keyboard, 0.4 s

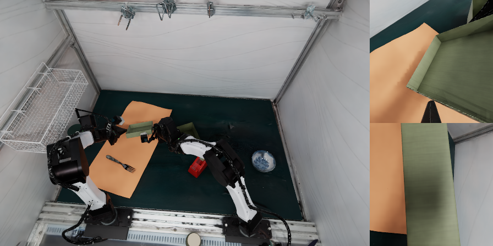R -153 860 560, -61 48 63, -8 -83 56, 0. L -310 870 548, 67 52 53, 57 10 -82, 0. Camera 977, 0 82 57, 100 0 0

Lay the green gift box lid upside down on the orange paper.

R> f1 w1 L> f1
